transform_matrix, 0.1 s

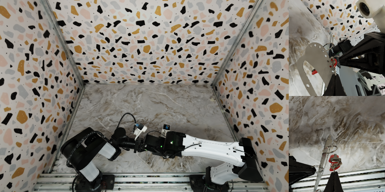R 131 -42 150, 35 2 -94, -18 -98 -9, 2. L 147 6 135, -14 -99 -5, -57 4 82, 2. Camera -121 57 875, 64 -1 -76, 0 -100 2
right matrix: 0.919 -0.177 0.351 0.131 -0.196 -0.980 0.018 -0.042 0.341 -0.085 -0.936 0.150; gripper: 0.002
left matrix: 0.806 -0.575 -0.141 0.147 -0.146 0.038 -0.989 0.006 0.573 0.817 -0.053 0.135; gripper: 0.002

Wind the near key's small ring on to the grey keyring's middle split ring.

right matrix: 0.919 -0.177 0.351 0.131 -0.196 -0.980 0.018 -0.043 0.341 -0.085 -0.936 0.150; gripper: 0.000
left matrix: 0.805 -0.576 -0.141 0.147 -0.143 0.043 -0.989 0.006 0.576 0.816 -0.048 0.136; gripper: 0.000
